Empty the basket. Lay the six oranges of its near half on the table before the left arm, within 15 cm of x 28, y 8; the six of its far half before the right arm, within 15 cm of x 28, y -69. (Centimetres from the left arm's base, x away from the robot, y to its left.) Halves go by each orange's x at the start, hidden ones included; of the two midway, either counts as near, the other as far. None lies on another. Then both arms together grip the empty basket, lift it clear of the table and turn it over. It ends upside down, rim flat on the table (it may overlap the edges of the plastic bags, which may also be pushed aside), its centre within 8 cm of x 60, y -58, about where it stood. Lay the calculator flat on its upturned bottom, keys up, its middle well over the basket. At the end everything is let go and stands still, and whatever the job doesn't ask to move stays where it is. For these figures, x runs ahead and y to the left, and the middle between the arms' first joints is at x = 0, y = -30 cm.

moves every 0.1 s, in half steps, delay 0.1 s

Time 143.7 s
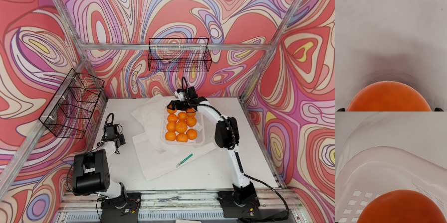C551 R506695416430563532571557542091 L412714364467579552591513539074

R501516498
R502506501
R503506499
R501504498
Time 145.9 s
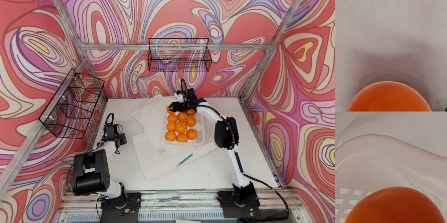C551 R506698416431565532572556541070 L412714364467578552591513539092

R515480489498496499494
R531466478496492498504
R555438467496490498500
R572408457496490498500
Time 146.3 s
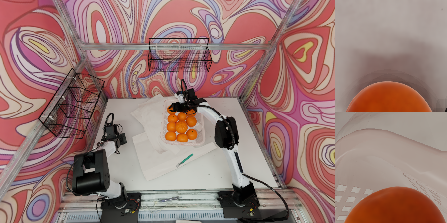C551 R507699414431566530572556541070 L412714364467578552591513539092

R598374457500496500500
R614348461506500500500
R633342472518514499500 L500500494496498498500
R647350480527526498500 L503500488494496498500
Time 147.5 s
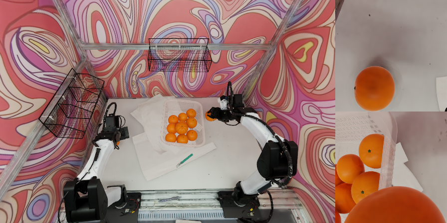C551 R569681385460575553589546501070 L426685361475578557596513524092

R664494426513568484500 L680480504488578497500
R663500421511570485500 L684484510490578498500
R666500420513572484500 L687492514493576497500
R668498421514574482500 L687494514494574498500
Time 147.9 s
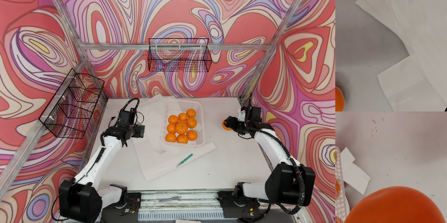C551 R594684370485578561587540470070 L455677363500578562598512484092

R670494426517578481500 L686500507492570499500
R671490433520580478500 L685502504492568499500
R665510454523574477500 L679504502491562501500
R659528474525570476500 L671508496489558500500
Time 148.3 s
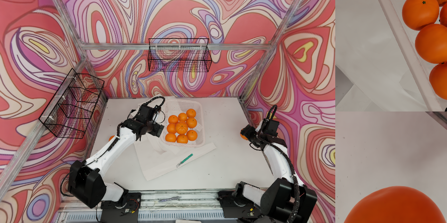C551 R619688357514577562571536439070 L484674366523579557586511450092

R614554507524548480500 L654510495488550502500
R577564533523530481500 L637512495490542502500
R542560544521514485500 L606512497493530501500
R524550545518506488500 L585514499493522501500
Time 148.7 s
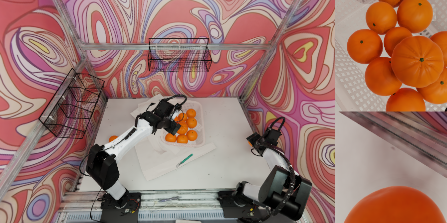C551 R633705353530577556557533424070 L508672368536579549571511431092

R513530536515502491500 L548516499494512500500
R507522525508500492500 L526516500496506500500
R509502515508500492500 L513520495495504502500
R507500505507502494500 L511520494495504502500
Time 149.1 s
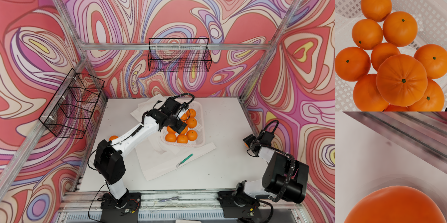C551 R633714357530577557557533425070 L515671369539579548568511427092

R504498500504502495500 L511520494495504502500
R505496498504502495500 L511520494495504502500
R505496498504502495500 L511520494495504502500
R505496498504502495500 L511520494495504502500
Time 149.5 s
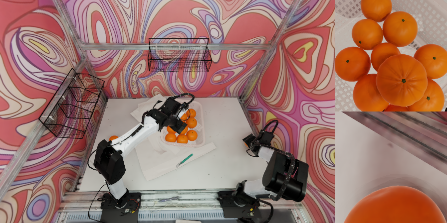C551 R633714357530576557557533425070 L515671369539579548568511427092

R505496498504502495500 L511520494495502502500
R505496498 L509514495
R504494500 L506508496
R503496497
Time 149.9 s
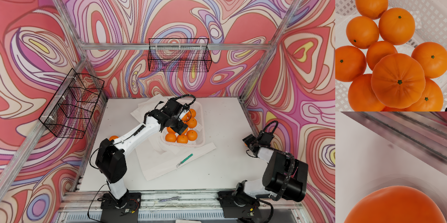C551 R633714358531575558557534426070 L516673368538580546567510427092

R503496497
R503496499
hold
hold
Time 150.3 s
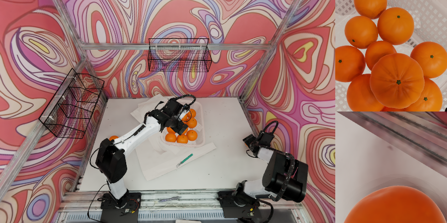C551 R634714357532575558557534425070 L516673368539580546567510426092

hold
hold
hold
R498500499499500502515 L516516518504500495500
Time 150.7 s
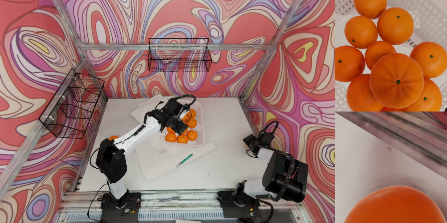C551 R634714357533575558557534425070 L516673368539580546567510426092

R500500500499500502515 L536534533508498492500
R500500500499500502510 L548556542508498492500
R500496504 L548572542507500494500
R500494504 L530578532506500496500
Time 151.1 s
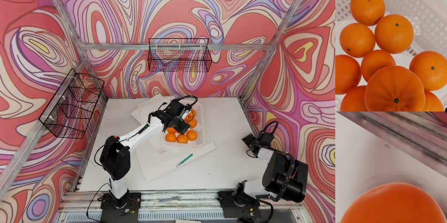C551 R634714357532576557557533425084 L521678372540579546567509426092

R500494504 L516576524505500498500
R502494505 L502562510502500501500
R501494507 L497552503499500502500
R501494507 L496534500
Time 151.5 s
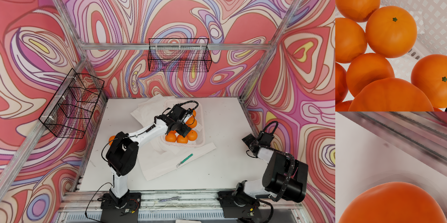C551 R634715356532576557557533424084 L524690374540580546567509426092

R501494507 L496524500
R502494505 L497518503
R500494504 L495516502
R500496504 L496516500
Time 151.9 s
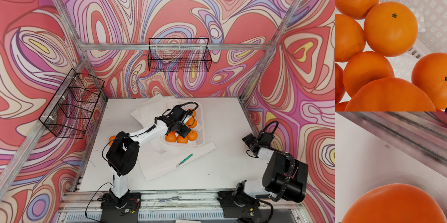C551 R634714357532575557557533424084 L523691374540580546567509426092

L496518500
L496514500
L497508503
L498502504
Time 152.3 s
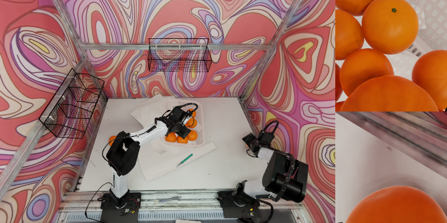C551 R634714357532575558557534425084 L523693373539580545567509426092

hold
hold
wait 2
L498502499499500502494
L498502499499500502494
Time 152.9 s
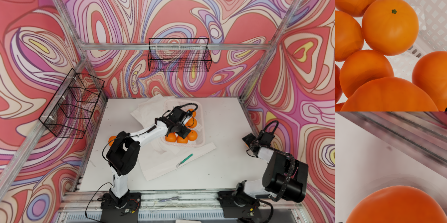C551 R634714357532575558557534425084 L523693373540580546567509426092

L498500499499500502489
L498500499500500500489
L498498499500500500489
L498498499500500500489
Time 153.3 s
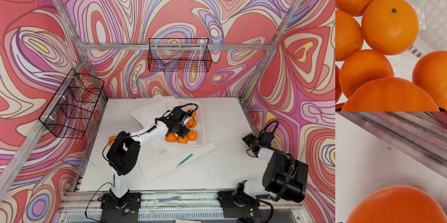C551 R634714357532575558557534425084 L523693373540580546567509426077

L501498498500500500489
L499500497500500500489
L498498499500500500489
L498498499500500500494
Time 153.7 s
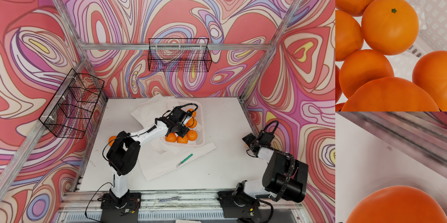C551 R634714357532575558557534425084 L523693373540580546567509426071

L498498499500500500494
R486490472490492504500 L492482488494500504494
R471480446479486509500 L485468479490498509504
R453442432472472504500 L479434472486498512500
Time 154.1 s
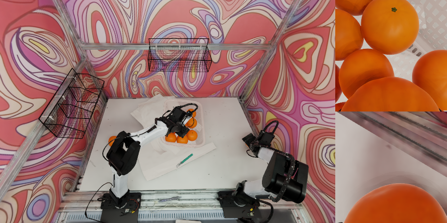C551 R633713356531576557557533425084 L523693373539581545567509426071

R441414429468460498500 L477404473489496511500
R429416453468442484500 L467360486497492507500
R418434474464428476500 L455334494504488506500
R403472498460418472500 L421346512519480501500
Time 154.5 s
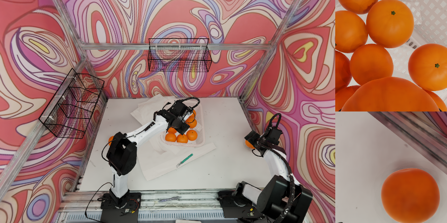C551 R627694352526576559572525436084 L521681371535584541566508426071

R402492511460416470500 L390370525531474498500
R404502516464414467500 L346434526532464502500
R408506518466414466500 L330478528531460504500
R410504518469414465500 L329510526525458508500
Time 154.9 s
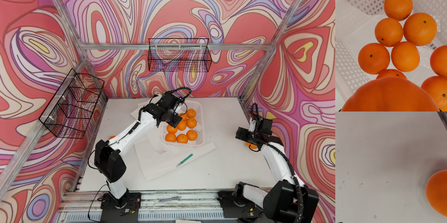C551 R610689357511581557596507471084 L505666373530579553575515435071

R410500523474414465500 L333518525525456508500
R410498523474414465500 L335512526527454509500
R408500522476412464500 L332510523527452509500
R408500522476412464500 L331506524526450511500
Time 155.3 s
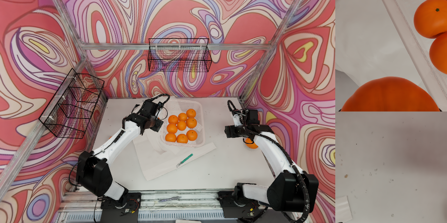C551 R593686364500586552598491516084 L477675373511579560586523454071

R407502520477412462500 L329506526528450512500
R407502520477410462500 L333516532525452513500
R408504518477410462500 L338526534525454513500
R409504516477410462500 L361542546526464511500
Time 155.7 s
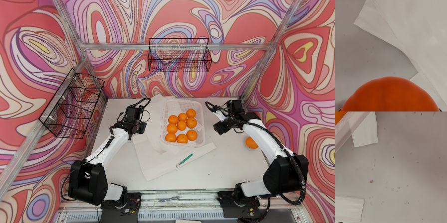C551 R576683371492589545579478558084 L450684374490576564593530479071

R408506513475410461500 L384556553526472506500
R406508517477412462500 L416572556522484505500
R405510519479416463500 L438582554519492501500
R410520523483430469500 L459572546517496501500
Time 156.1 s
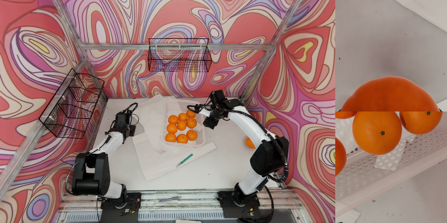C551 R558679379489592537542471586084 L431699378476574563594535494071

R414528524486442472500 L470560540515498500500
R431542519487464484500 L479540528511496500500
R444552513490482492500 L482530516504494500500
R476546501490492494500 L486510513504496500500
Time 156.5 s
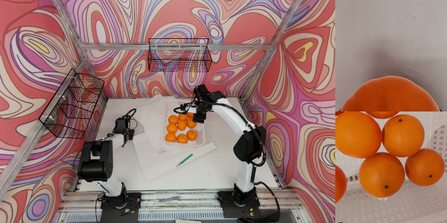C551 R542680387488594533515469594084 L427713379475575562594535495071

R493532497491498496500 L489500511506496500500
R501522498493498497500 L490496509504496500500
R503518499494500498500 L492498508
R503518497493500497500 L492498508
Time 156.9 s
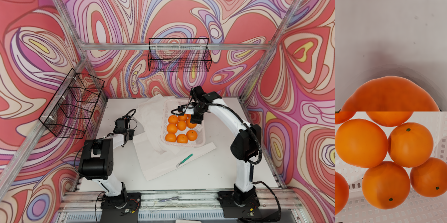C551 R539683387488594531513470595084 L426714380475574562594535496071

R503520497493500497500 L492498508
R503518497493500497500 L493496506
R505516493494498498500 L496496505
R505510493 L496496505
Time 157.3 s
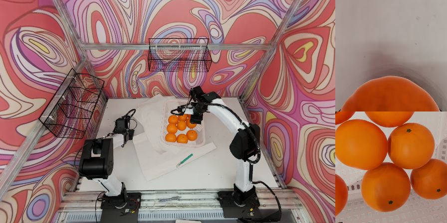C551 R539684387488595530513471595084 L426714380475574562594534497071

R505504493 L498498504
R503504493 L498498504
R502504494 L499496502
R500504494 L501496503
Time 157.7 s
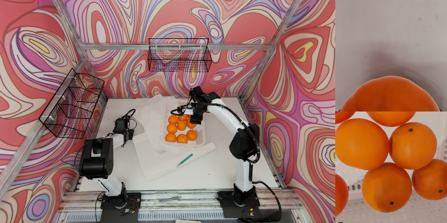C551 R539685387488595530512471595084 L425714381475574562594534497071

R502502494 L501496503
R502500496 L501496503
R501498498 L501496503
R500496500 L499496502
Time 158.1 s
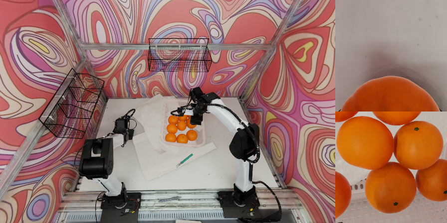C551 R539686386489595528512473596084 L425714381475574562594534498071

R500494500
R500494500
R500494500
R500494500
R500494500
R500496500
R500496500
R500496500
R499494502
R499494502
R499494502
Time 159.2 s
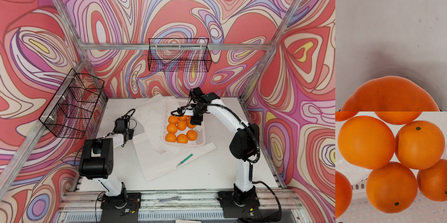C551 R539686386489595528512473596084 L425714381475574563594534498071

R499496502
hold
hold
hold
R495518522509498499500 L500500500502500501515
